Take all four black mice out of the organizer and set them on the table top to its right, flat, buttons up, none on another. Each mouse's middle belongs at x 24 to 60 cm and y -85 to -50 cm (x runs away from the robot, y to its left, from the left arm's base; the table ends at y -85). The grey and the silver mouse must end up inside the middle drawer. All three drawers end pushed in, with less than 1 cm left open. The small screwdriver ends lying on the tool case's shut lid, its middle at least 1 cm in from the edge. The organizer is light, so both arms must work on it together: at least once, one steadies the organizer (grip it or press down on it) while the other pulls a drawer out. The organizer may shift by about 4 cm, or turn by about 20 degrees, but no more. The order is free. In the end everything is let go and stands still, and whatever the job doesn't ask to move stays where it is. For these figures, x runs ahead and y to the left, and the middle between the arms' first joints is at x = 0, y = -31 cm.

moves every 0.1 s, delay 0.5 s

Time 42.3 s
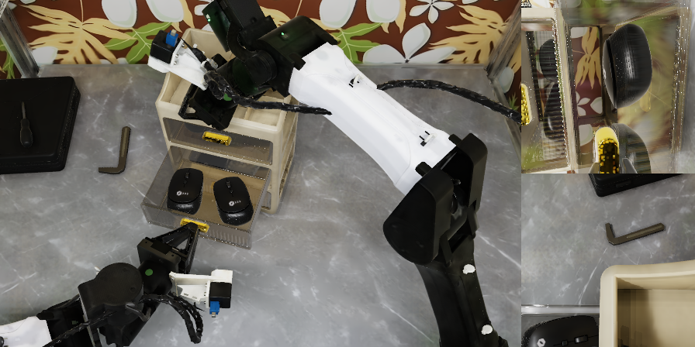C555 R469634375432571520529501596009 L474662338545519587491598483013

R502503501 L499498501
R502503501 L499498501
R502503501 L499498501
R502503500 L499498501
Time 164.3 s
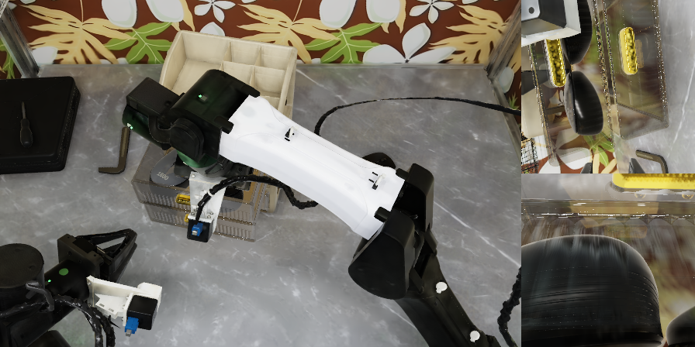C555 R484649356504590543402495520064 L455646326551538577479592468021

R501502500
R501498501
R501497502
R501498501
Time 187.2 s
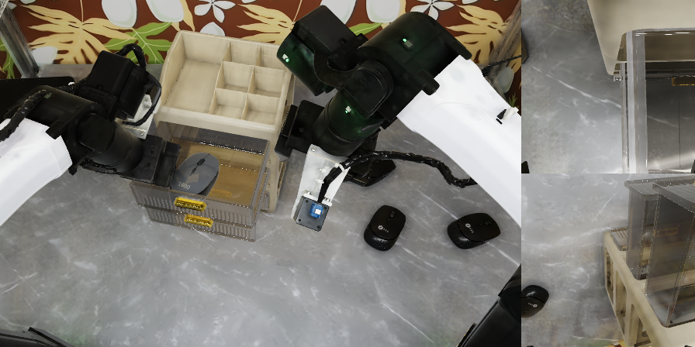C555 R516627343480595524407474526074 L456649359509590543597502475089

L506503499
L503503499
L498499502
L495495504
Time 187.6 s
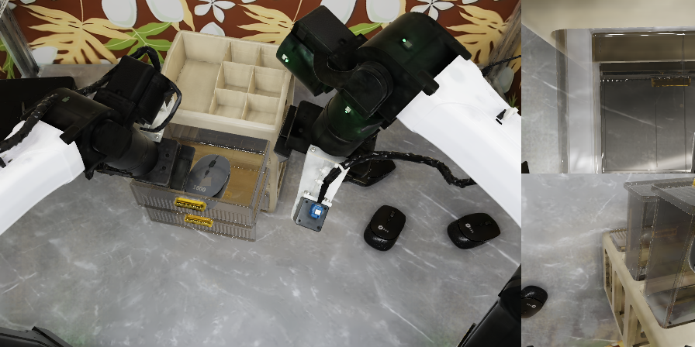C555 R516627343480595524407473526074 L461649357509590544597502476089

L494483507
L495473509501500500500
L495473509
L494478504
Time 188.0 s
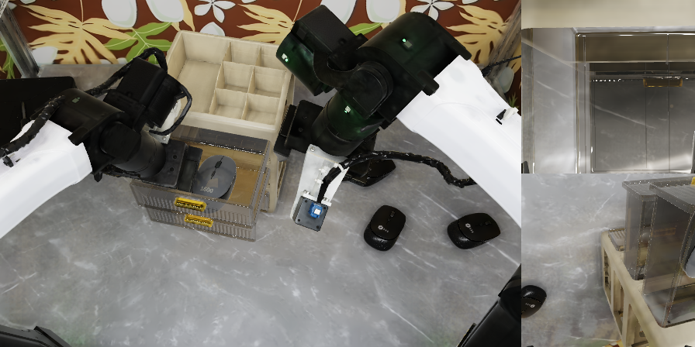C555 R516627344479595525407473525074 L463649357508590543597502476089

L494485501499501501500
L495487500
L495489501
L496490502
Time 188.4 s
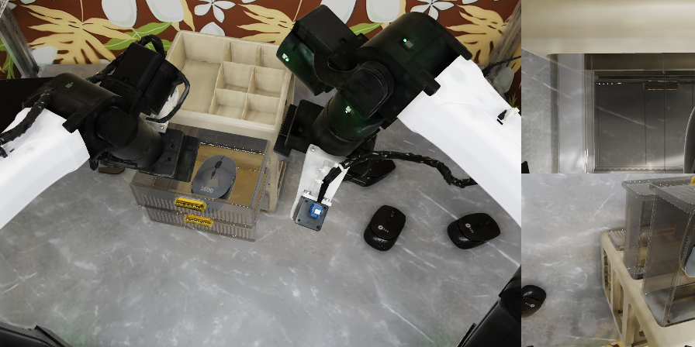C555 R516627343479595525407473525074 L462642359509589545597502477089

L496492502500501501500
L497492502
L497492503
L498490504
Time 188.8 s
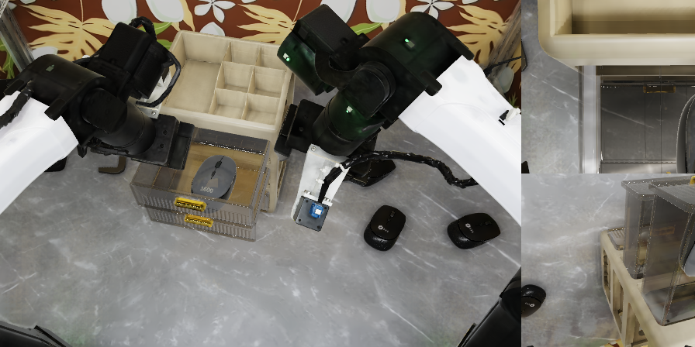C555 R516627343479594525407473525074 L461636359509589545597502477089

L498494504
L498497504
L498500504
L498500504
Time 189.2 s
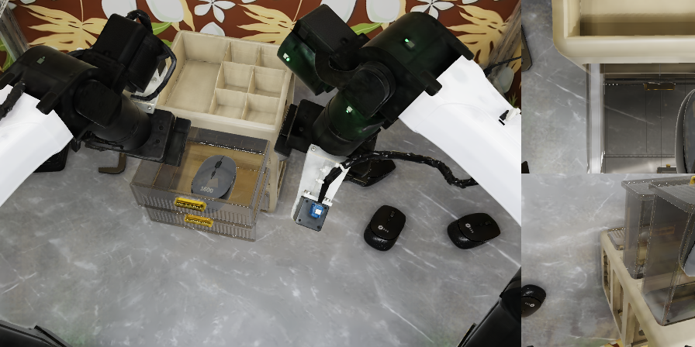C555 R516627343479594525407472525074 L460634358508589545597503477089

L499499505
L499499505
L500499505
L500500503
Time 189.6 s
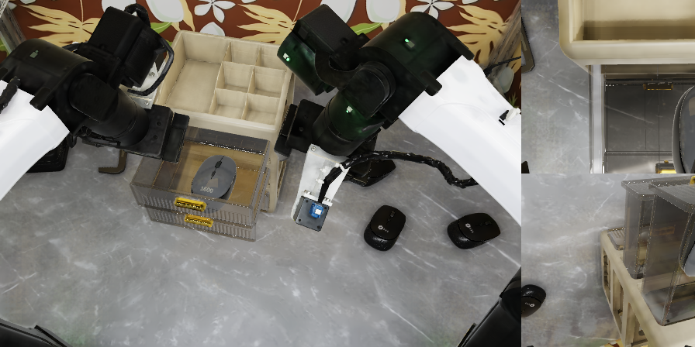C555 R516627343479594525407472525074 L460632358508589545597503476089

hold
hold
hold
hold
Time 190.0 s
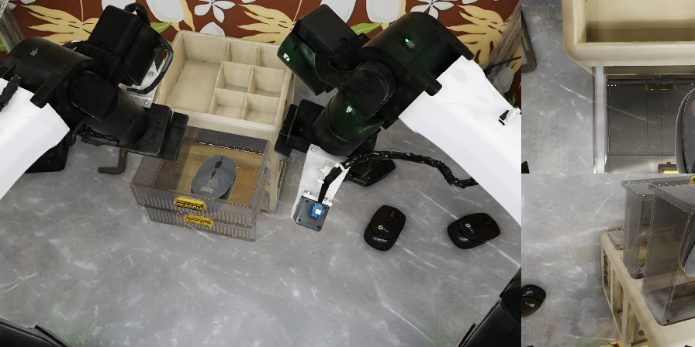C555 R516627343479594525407472525074 L460632359508589545597503477089

hold
hold
L495495496505506503495
L490492490509512507495
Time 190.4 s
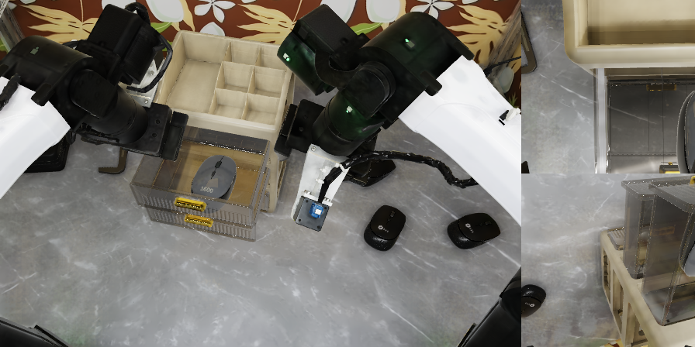C555 R516627343479594525407472525074 L460632359508589545597503476089

L485489484513517510490
L482487482515519512490
L483487483517521514490
L485491485516521515490
L486494485516521516490
L487495484516521516490
L488496483516521516490
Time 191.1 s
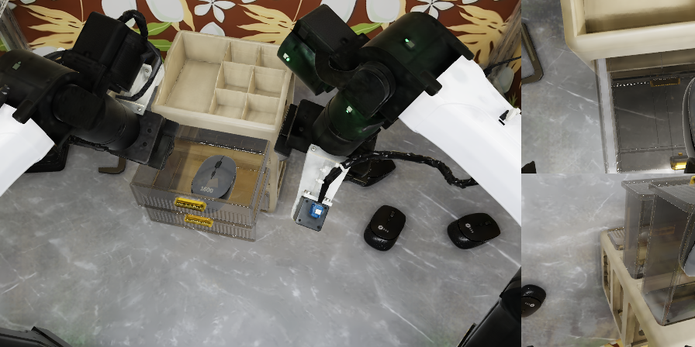C555 R516627343479594525407472525074 L457629355510585552593511464077

L490497483517521516490
R486499504502500500500 L494500485515520515490
R471499508504499501500 L496502487514518514490
R460498512506499501500 L498503490512516513490
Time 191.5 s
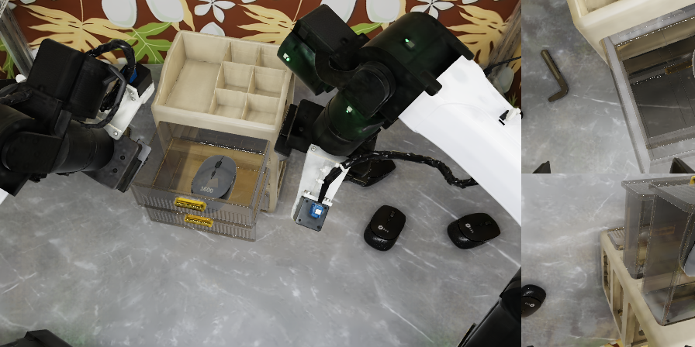C555 R516627343479594525407472525074 L451627349512577562581529449063

R455502516506501500500 L499505490512515512490
R455503518507502500500 L499505490512514511490
R457502518507503501500 L500506490511514510490
R458501517508503502500 L501506490511514510490
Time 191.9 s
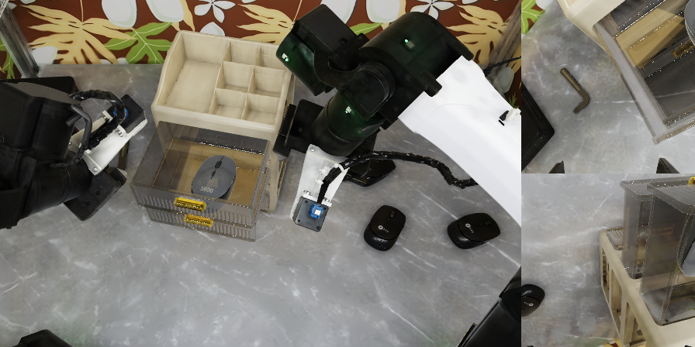C555 R513625343478594527407471523074 L448626343516569571565546440047

R457501517508503502500 L503509491511514511490
R457502517508503502500 L504510491511514510491
R471504513505503501500 L504511490513516511495
R487506509503504499500 L505512489515518512500
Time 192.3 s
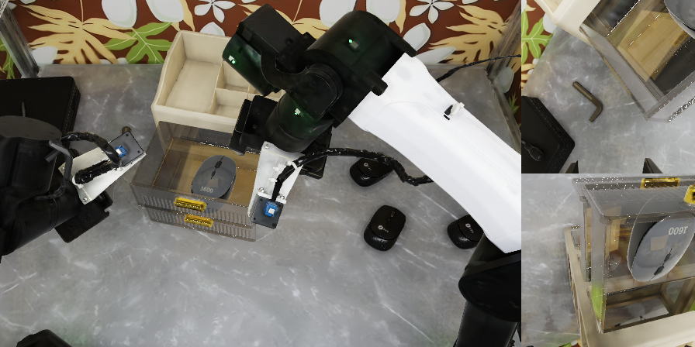C555 R498625346476592531407469518074 L446627338520562576551559438032

R499505506501504498500 L508515488516520513500
R500503505501503499500 L510516488516521513500
R498504504 L512516490516521513500
R498506504 L514516491516521513500
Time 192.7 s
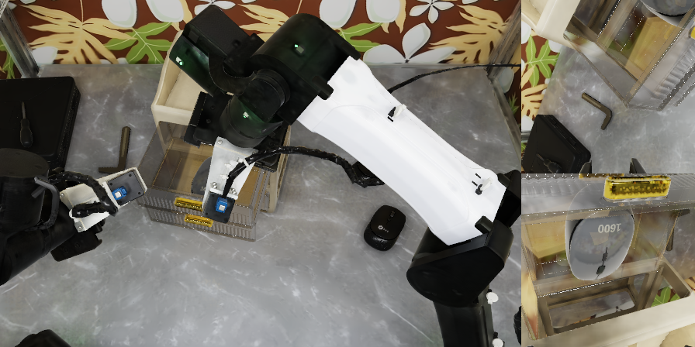C555 R484624350472588539408464514074 L447631335525557578536570438020

R498506503 L516515491516521512500
R498505502 L516513492514519511500
R499503501 L514510493513516508500
L511505496509512505500
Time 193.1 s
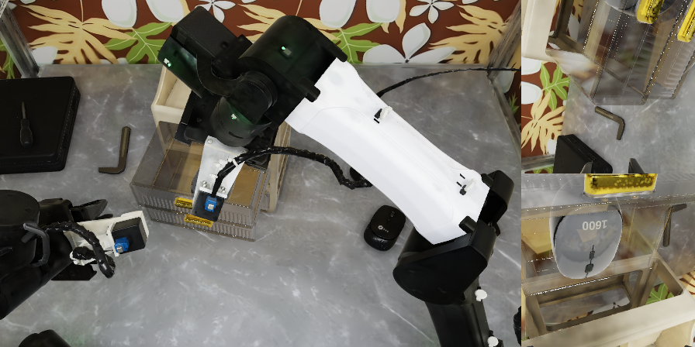C555 R485624351473588540408465515074 L447637330532550581514582444020

L510504497508510504500
L510504497507509503500
L510507496506509503500
L510508496506509503500
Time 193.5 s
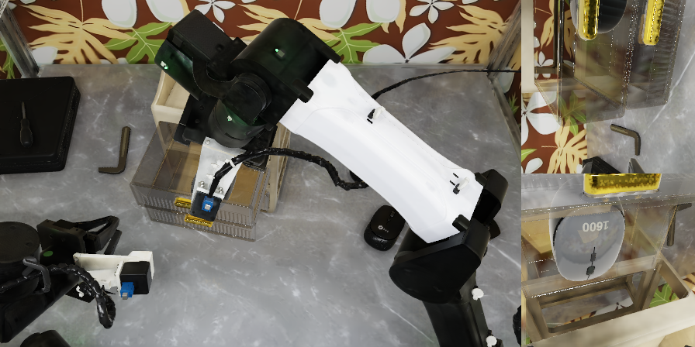C555 R484626351475588540408466517074 L450642328541544580493589454020

L511507495506510503500
L510506496506509502500
R500498500 L508504497504507501500
R500498500 L507502498503505499500
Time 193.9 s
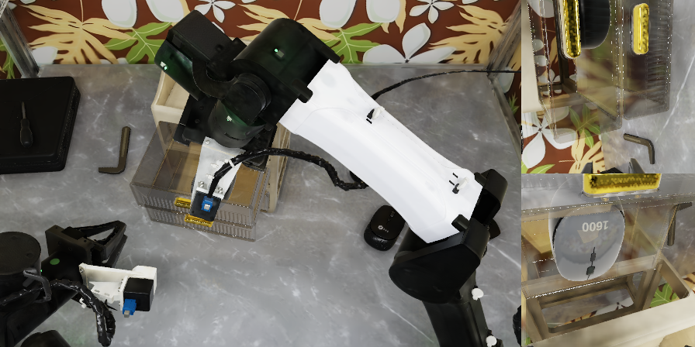C555 R484626352475588540408466517074 L452644327544542579485591461020

R500498500 L506501498502503499500
R500498500 L505501499501502498500
R500498500 L504501499
R500498500 L503501500
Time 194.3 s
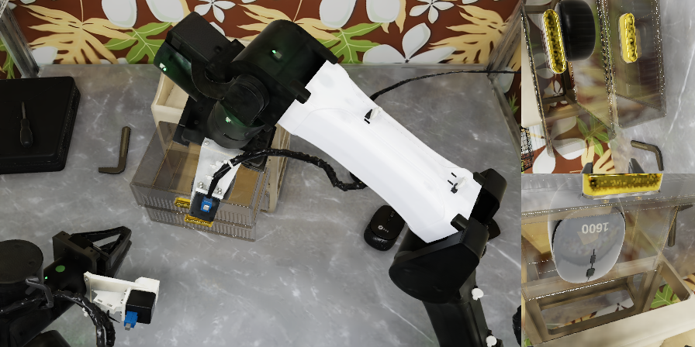C555 R484626352475588540408466517074 L454646326548540578478592466020

L502501500
hold
hold
R501502499
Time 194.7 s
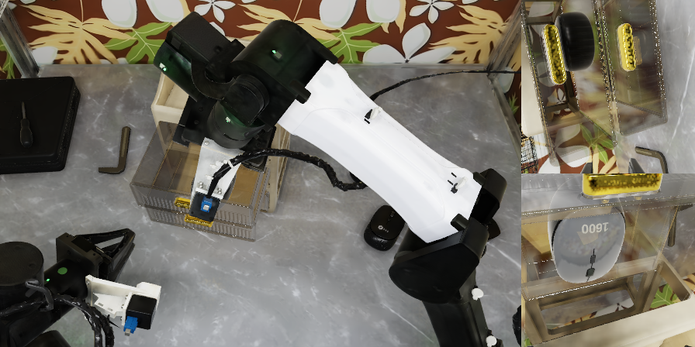C555 R484626352475588540408466517074 L454646326550540577477592467020

hold
hold
hold
R498512502502500494500
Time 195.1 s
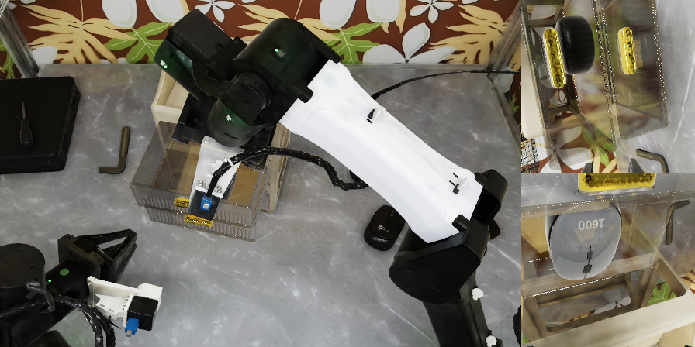C555 R484625352474588541408465517074 L455646326551539577478592468020

R495522505504500489500
R493532507506499484500
R492538510508499481500
R497536509505499482500
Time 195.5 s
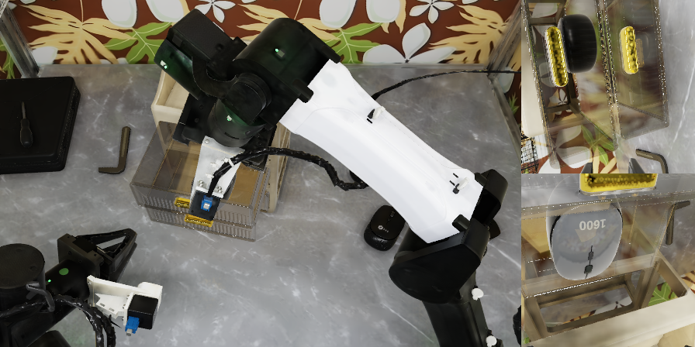C555 R484625352474588541408465517074 L455646326551538577479592468020

R499532508502500485500
R502529506500500488500
R502524504499500491500
R503515502499500494500
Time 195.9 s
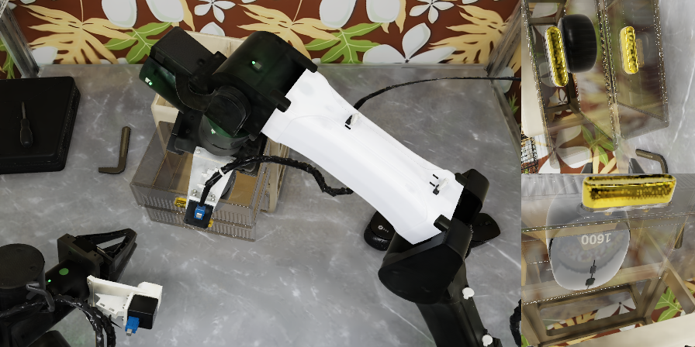C555 R482633352484589543404476515074 L455646326551538577479592468020

R502514502499500494500
R502517502499500494500
R502516502499500494500
R503514502499500495500
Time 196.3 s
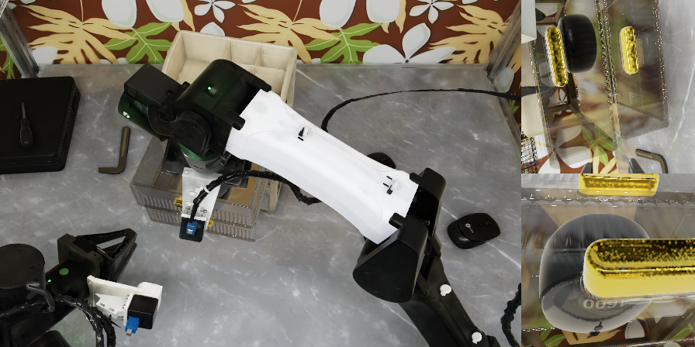C555 R481643354495590543402487515074 L455646326551538577479592468020

R503513503500500496500
R503514503500500496500
R502512504500499497500
R501507505
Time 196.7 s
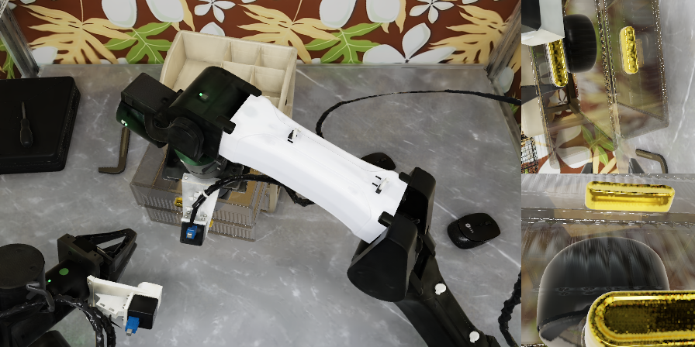C555 R481646354498591542402491515074 L455646326551538577479592468020

R502504505
R503503504
R504501502
R504499501
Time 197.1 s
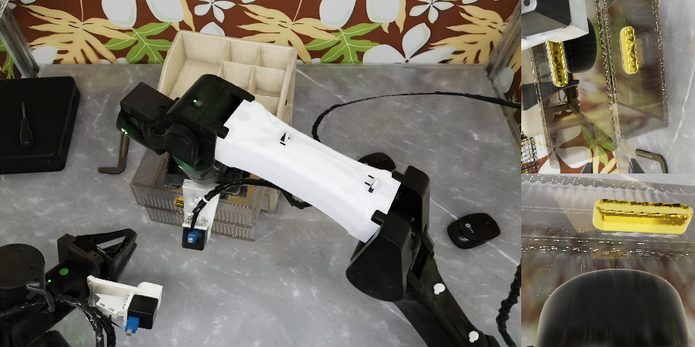C555 R481650354501591541401494515074 L455646326551538577479592468020

R504499501
R504499500
R504499500
R503499500
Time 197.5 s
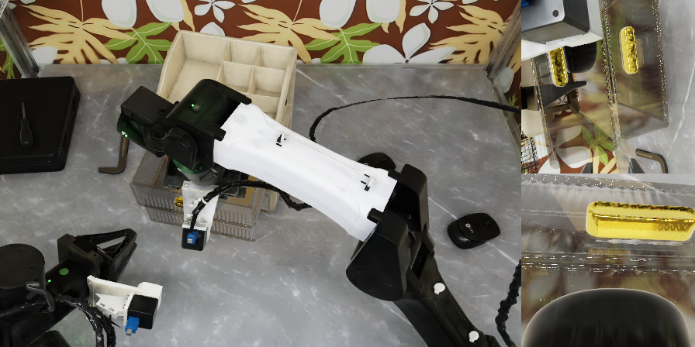C555 R480652355501591541401494515074 L455646326551538577479592468020

R503500499
R502499498
R502499498
R502499499
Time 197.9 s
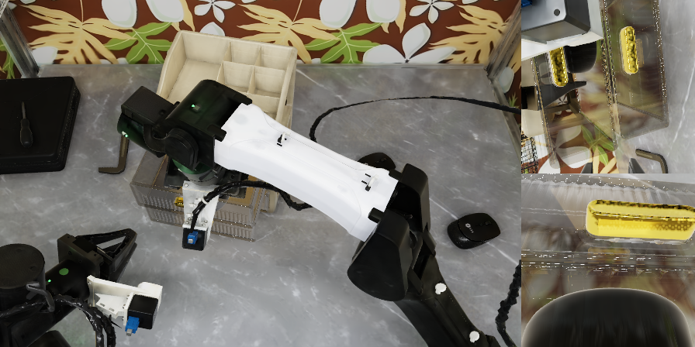C555 R480652355501591542401494515074 L455646326551538577479592468020

R502499499
hold
hold
hold
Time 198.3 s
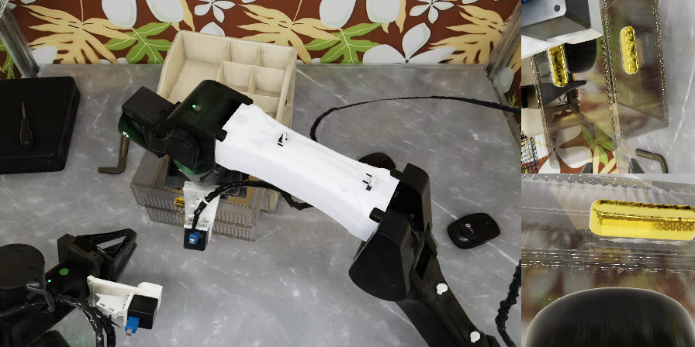C555 R481652355501591542401494514074 L455646326551538577479592468020

hold
hold
hold
hold
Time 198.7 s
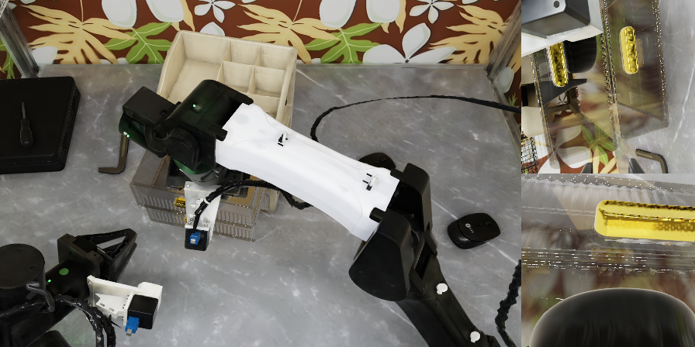C555 R481652355502591542401495514074 L455646326551538577479592468020

R499499501501501501495
R499499501501501501495
R499499501500501501490
R499499501500501501490
R498499501500501501490
R498499500501500501490
R498499501501500501495
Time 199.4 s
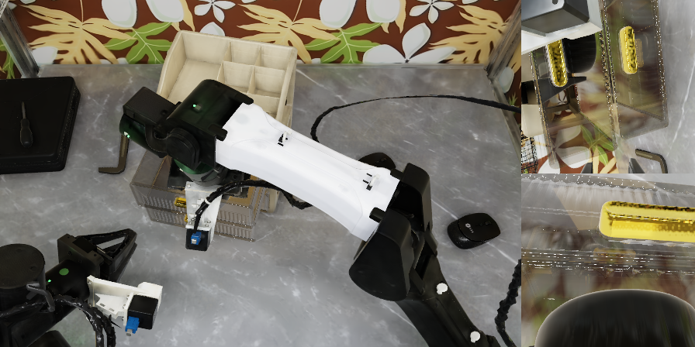C555 R482652355502591541401496514069 L455646326551539577479592468020

R499499501501500501495
R499499501500501501495
R499499501500500501505
hold
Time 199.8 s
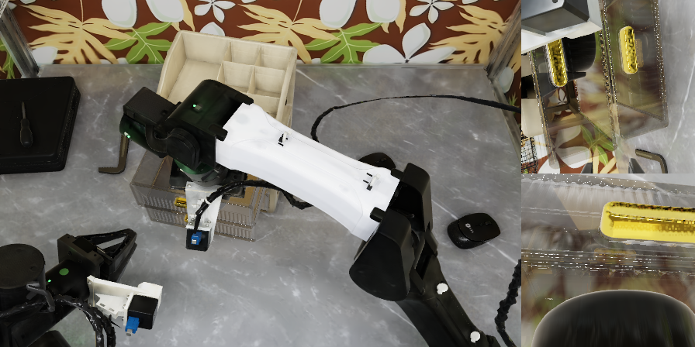C555 R482652355502591541401496514063 L455646326551539577479592468020

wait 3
R500496500
R500493499501500500500
R502488499
R505485499502500499500
R508484499502500500500
R510482499502500500500
R511478499502500502500
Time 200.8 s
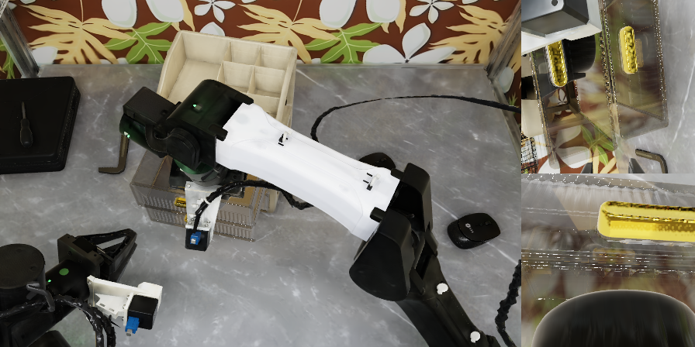C555 R481651355501591541401495514063 L455646326551539577479592468020

R511473498503500503500
R509471497503500505500
R508472497503500505500
R507473495503500506500
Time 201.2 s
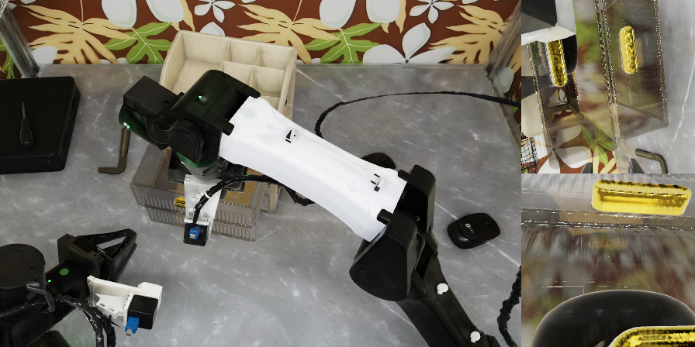C555 R481647355499590543401492514063 L455646326551539577479592468020

R506473492502499506500
R508469488502499508500
R510468485501499508500
R507477488501499506500
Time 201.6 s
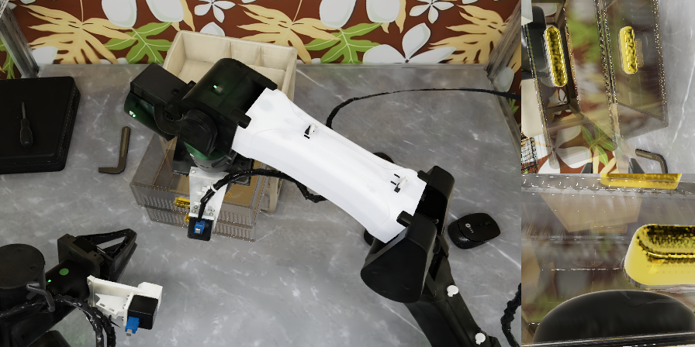C555 R484639354494589545402487514063 L455646326551539577479592468020

R504490491
R499502494
R496508496
R495507497
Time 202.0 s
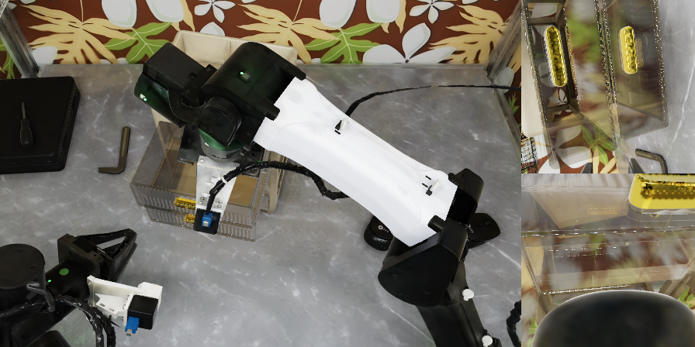C555 R487627352486586549404477513063 L455646326551539577479592468020

R496506497
R496506498
R497506499
R498504501
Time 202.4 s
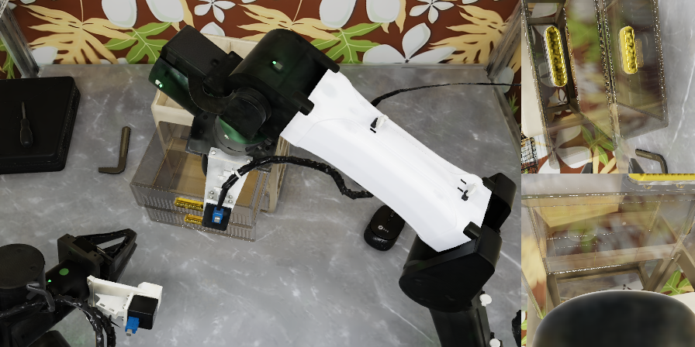C555 R488625351485586549404475513063 L455646326551539577479592468020

R498504501
R498503501
R498503501
R498503501
